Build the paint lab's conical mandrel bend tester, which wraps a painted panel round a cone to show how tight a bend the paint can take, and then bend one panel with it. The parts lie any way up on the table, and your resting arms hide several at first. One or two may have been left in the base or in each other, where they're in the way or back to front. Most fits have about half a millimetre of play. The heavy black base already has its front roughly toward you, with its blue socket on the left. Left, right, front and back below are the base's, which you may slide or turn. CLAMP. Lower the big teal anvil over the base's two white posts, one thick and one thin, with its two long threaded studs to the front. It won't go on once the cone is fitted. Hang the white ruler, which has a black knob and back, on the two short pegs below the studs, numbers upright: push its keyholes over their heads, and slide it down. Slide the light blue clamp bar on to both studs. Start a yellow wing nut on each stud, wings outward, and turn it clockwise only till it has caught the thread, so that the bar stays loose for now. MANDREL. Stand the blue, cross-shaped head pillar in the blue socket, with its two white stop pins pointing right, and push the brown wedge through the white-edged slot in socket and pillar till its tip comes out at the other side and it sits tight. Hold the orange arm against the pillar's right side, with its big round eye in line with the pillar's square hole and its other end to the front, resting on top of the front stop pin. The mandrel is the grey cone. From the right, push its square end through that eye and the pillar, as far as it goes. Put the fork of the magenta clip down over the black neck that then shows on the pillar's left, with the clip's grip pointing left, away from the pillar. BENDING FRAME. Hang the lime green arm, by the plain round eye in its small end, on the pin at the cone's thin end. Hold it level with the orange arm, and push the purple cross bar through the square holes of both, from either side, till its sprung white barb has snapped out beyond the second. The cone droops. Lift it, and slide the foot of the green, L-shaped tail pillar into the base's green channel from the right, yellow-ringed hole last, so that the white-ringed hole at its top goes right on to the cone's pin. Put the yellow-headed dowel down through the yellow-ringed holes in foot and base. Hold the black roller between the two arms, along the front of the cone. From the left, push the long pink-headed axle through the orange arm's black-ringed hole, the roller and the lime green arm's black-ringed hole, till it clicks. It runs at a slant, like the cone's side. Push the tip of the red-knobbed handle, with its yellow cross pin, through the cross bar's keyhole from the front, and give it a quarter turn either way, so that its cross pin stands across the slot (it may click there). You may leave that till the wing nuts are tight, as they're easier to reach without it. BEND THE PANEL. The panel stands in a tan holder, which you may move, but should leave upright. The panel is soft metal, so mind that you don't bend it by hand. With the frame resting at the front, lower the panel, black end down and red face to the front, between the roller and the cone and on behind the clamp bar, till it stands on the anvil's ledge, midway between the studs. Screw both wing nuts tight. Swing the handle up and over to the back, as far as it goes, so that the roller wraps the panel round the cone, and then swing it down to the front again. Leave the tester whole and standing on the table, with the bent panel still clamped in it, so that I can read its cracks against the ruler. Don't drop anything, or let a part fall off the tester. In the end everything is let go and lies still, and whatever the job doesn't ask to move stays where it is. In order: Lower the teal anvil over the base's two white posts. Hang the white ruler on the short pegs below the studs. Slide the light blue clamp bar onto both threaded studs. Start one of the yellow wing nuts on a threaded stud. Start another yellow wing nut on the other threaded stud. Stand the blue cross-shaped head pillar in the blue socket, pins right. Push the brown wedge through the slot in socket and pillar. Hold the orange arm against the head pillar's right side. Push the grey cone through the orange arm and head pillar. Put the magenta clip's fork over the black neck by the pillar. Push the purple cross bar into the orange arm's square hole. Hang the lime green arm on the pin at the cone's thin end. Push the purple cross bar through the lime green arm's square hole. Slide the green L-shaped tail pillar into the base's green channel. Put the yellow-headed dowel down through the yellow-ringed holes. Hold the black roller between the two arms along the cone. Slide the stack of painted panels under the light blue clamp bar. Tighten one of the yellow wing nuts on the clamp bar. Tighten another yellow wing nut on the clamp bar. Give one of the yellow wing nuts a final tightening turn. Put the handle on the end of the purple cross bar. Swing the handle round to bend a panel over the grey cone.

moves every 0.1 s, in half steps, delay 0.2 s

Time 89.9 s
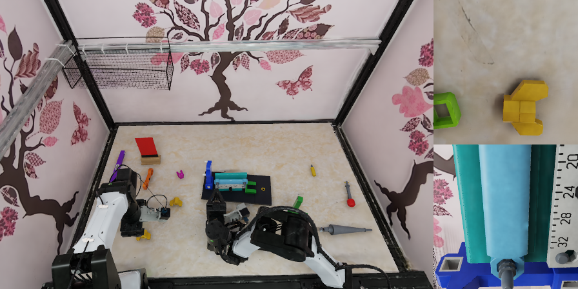C551 R499702359500504600497600496034 L434705330500600505512505401061

L502504482491500499500
L502504482491500499500
L502504482491500499500
L502504482491500499500
L500504484491500499500
L501502487493500500500
